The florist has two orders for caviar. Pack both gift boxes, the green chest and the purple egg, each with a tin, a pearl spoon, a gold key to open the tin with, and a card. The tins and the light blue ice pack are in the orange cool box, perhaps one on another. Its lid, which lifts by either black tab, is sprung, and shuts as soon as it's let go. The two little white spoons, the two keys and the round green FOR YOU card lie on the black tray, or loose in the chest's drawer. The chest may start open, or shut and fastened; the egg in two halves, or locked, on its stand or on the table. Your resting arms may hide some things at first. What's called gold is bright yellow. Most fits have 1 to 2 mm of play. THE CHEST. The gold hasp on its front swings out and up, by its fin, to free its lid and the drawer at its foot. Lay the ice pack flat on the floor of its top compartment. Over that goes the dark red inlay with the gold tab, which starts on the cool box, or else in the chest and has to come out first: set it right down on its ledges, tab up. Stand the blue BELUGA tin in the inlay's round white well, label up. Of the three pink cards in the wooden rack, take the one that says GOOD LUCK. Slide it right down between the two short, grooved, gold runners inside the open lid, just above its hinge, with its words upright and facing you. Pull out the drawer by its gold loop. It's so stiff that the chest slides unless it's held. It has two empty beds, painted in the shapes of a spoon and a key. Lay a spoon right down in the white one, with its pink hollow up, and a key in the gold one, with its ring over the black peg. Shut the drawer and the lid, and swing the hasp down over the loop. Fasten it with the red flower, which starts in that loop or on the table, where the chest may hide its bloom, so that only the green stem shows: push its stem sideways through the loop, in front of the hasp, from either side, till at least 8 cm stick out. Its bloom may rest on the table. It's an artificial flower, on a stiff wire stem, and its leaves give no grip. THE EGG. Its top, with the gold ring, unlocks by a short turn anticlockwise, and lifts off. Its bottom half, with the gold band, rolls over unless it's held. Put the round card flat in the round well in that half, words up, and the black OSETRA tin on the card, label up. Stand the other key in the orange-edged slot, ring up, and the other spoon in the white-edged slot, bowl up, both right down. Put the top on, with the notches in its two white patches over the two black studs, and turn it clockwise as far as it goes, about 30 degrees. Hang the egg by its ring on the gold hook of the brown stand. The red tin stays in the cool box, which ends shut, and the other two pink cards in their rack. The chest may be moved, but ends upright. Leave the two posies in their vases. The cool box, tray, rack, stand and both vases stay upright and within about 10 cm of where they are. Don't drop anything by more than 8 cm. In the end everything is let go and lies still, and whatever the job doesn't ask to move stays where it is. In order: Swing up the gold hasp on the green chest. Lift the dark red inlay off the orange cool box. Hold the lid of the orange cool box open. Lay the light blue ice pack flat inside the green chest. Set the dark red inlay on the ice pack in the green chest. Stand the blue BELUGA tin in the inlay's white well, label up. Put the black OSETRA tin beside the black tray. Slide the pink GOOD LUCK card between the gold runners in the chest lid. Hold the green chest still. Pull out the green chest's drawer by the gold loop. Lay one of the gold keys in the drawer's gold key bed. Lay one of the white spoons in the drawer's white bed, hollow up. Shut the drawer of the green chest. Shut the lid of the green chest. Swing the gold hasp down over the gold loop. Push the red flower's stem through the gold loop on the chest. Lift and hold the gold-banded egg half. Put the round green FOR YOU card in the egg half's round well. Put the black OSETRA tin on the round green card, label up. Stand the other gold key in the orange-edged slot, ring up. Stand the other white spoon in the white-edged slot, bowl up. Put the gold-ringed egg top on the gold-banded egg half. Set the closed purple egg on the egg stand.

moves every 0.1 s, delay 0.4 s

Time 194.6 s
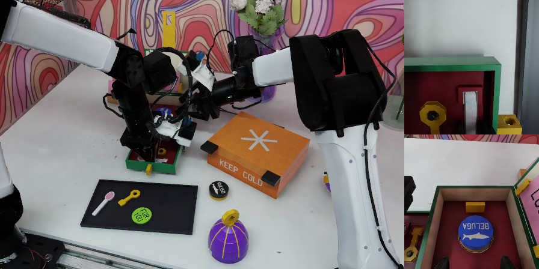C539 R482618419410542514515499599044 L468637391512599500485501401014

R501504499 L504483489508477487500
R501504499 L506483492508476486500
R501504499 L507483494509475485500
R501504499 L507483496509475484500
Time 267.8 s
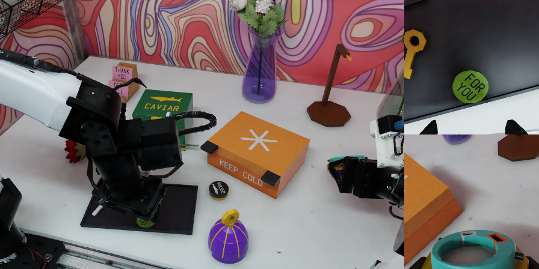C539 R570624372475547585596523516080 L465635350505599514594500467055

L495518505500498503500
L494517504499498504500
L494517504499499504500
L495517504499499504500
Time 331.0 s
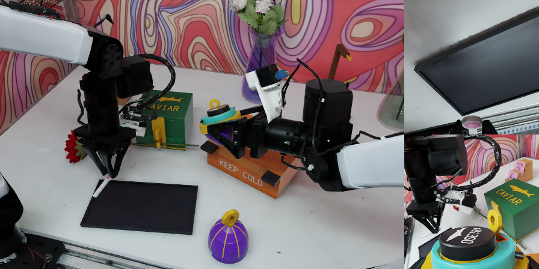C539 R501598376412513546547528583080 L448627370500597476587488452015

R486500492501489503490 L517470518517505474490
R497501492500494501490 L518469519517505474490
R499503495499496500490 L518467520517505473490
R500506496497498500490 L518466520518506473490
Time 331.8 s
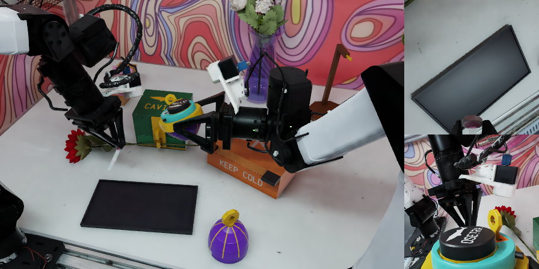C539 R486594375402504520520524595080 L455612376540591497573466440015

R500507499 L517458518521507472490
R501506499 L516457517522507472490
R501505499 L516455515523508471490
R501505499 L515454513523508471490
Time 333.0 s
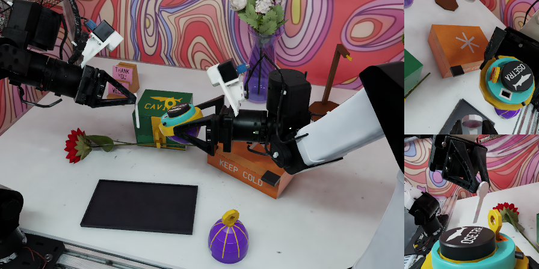C539 R486596374402505519519526595080 L465590384590543513534455417015

L512458486525513474490
L508462488522510480490
L506470490518506486490
L503476494516503490490
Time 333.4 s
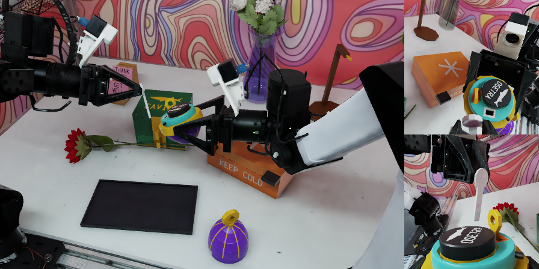C539 R486596374402505519519526594080 L469585383597521509517460410015

L502485494512501493490
L502491496509500494490
L502493497508500495490
L502493499508499495490
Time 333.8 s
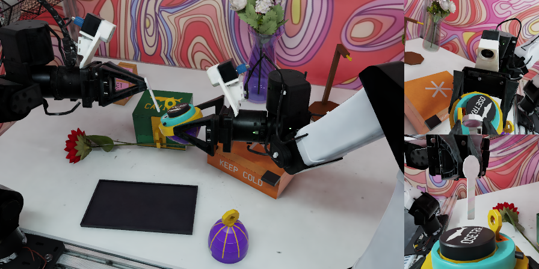C539 R486596374402505519519527594080 L472581380600507503505469405015

L501493500509498495490
L500491501509498495490
L500489502508498496490
L499488502507498496490
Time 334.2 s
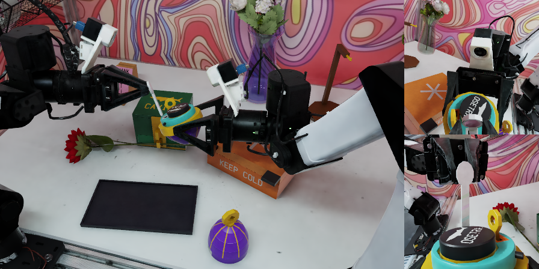C539 R486596374402505519519527594080 L474583379600506500502469405015

L499488501507498496490
L499488501507498496490
L499488501507498496490
L499489501507498496490
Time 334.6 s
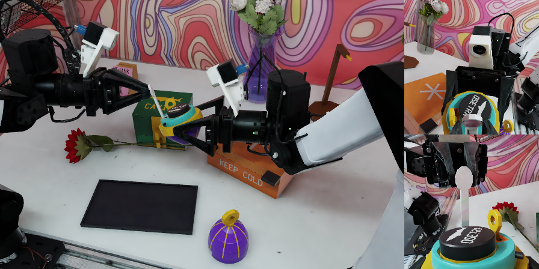C539 R486597374402505519520527594080 L474583379600506500502470405015

L499490500506499497490
L499492500504499498490
L499495500
L500497500
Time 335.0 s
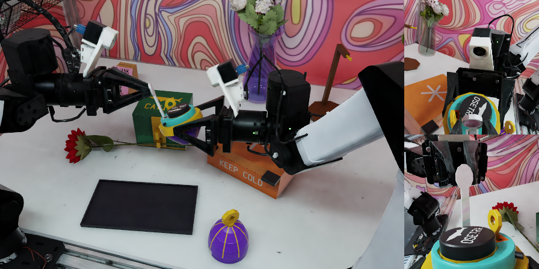C539 R486597374402505519520527594080 L474582379600504502503473404015

hold
hold
hold
L500502500
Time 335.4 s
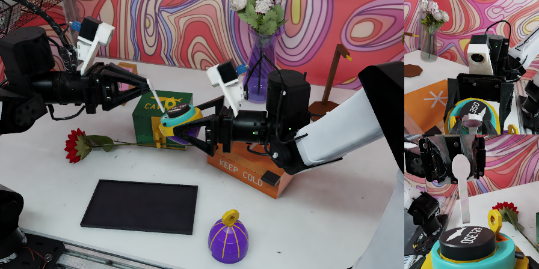C539 R486597374402505519520527594080 L474580379600502502503476403015

L500503500
L500505499
L500508499
L500508499
L500506500
L501504500
L501504500
L501504501
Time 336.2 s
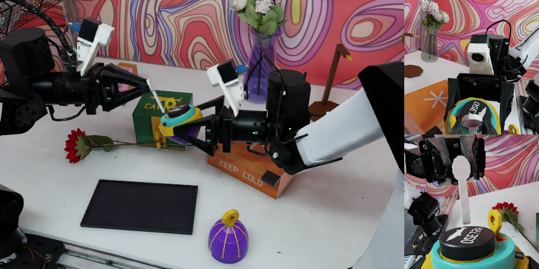C539 R486596374402505519520527594080 L474581379600502503503476403015

L500504501
L500504501
L500503501
L500502501
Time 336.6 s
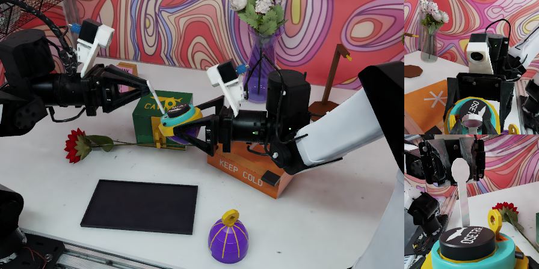C539 R486596374402505519520527594080 L474581378600502502503477403015

hold
hold
hold
L500501499
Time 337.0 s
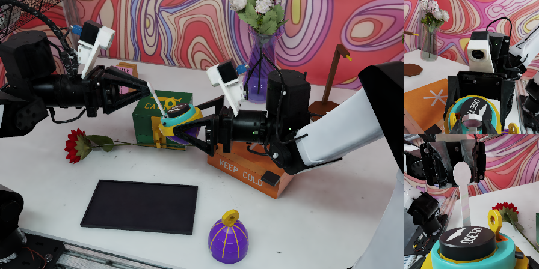C539 R486596374402505519520527594080 L474582379600503502503476403015

L501502499
L502503499
L502504499
L503505499
L503506499
L504506498
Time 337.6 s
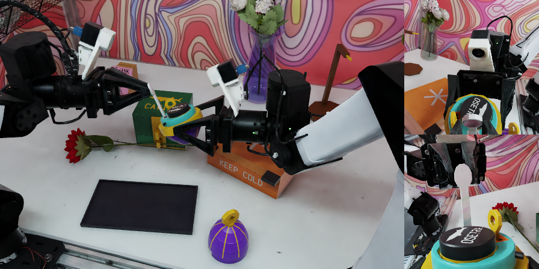C539 R486596374402505519520527594080 L474583379600503502503476403015

L504507498
L504507498
L504507498
L503505498
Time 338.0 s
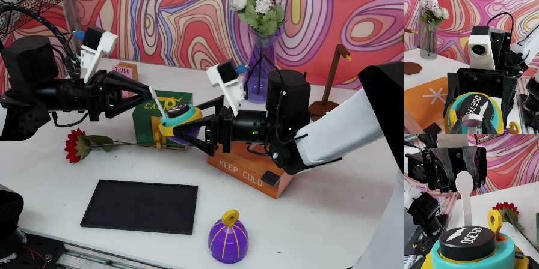C539 R486596374402505519520527594080 L475585378600503502503476403015

L501503499
hold
hold
hold
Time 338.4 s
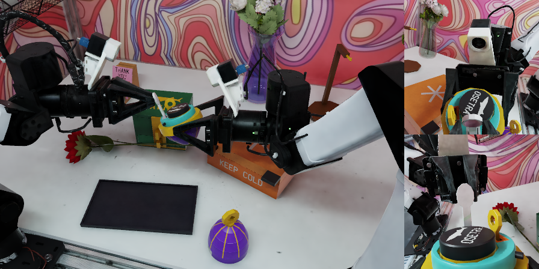C539 R486596374402505519520527594080 L476587377600503502503476403015

L502502500
L503505500
L503505499500500500514
L502503499500500500510
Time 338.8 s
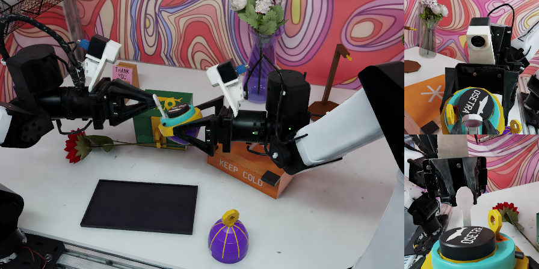C539 R486596374402505519520527594080 L476587377600502502503476403015

L501501499500500500508
L500500498
L490493500499501500500
L480486502
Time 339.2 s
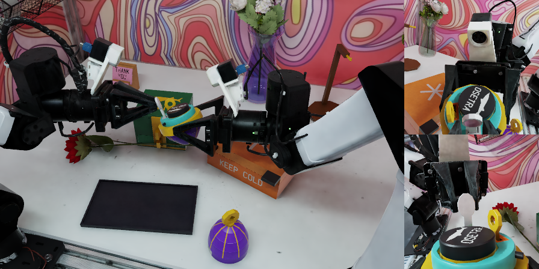C539 R486596374402505519520527594080 L476589377600503502503475403026

L471481505499500500500
L468479505499500501500
L484492489498499504511
L500506472497499506511
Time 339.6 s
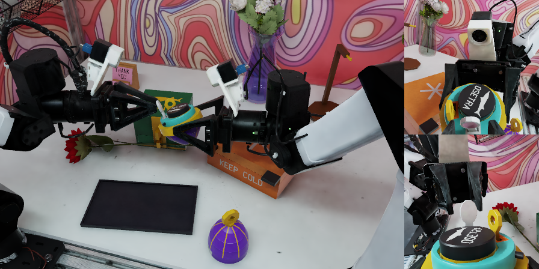C539 R486596374402505519520527594080 L474588378600503504504475403025

L511519461496497509506
L509524475495495509500
L507530483493492514500
L508531484493490517500
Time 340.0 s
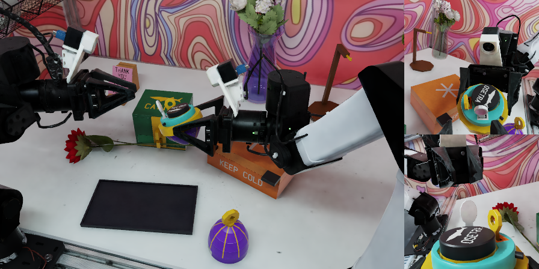C539 R486596374402505519520527594080 L468583374600503506507478403035

L509529476495492519500
L510525475497492521500
L511521480498490524500
L515522484498488526500
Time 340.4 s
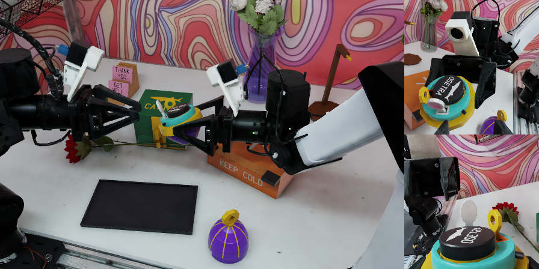C539 R486596374402505519520527594080 L472589365599512507510474404035

L516524488499486527500
L518526494500484527500
L520525497501483526500
L514512504502484516500
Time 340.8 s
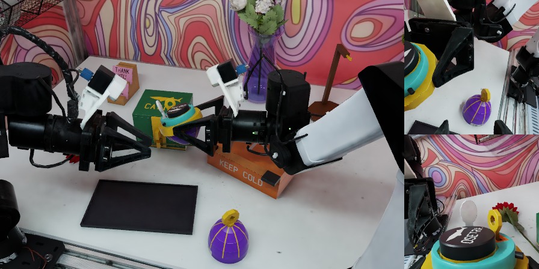C539 R486596374402505519520527594080 L477596350595532503512474404035

L515510502503485514500
L517510497503486514500
L518505497502488511500
L519508494502489512500
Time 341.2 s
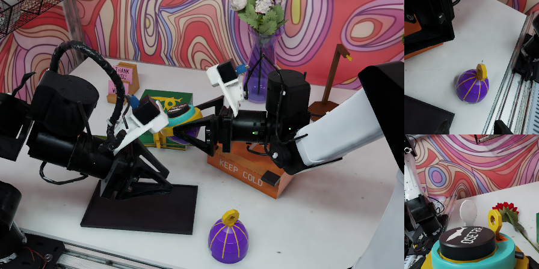C539 R486596374402505519520527594080 L485608344579560509526480406035

L514508496502489511500
L517506494502490511500
L511504496502492508500
L507503498502492508500
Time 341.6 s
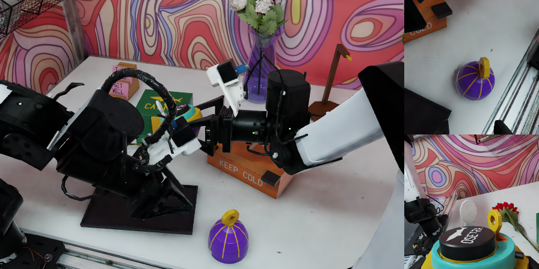C539 R486596374402505519520527594080 L489614341568571517537487408035

L505502499502493507500
L507501497502494507500
L505501498502495506500
L503501498502496506500
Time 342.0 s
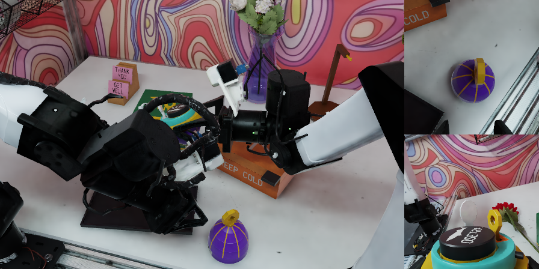C539 R486596374402505519520527594080 L494617338559577523544493410035

L503501499502496506500
L503501498502496506500
L503501498502496505500
L501499500502497504500
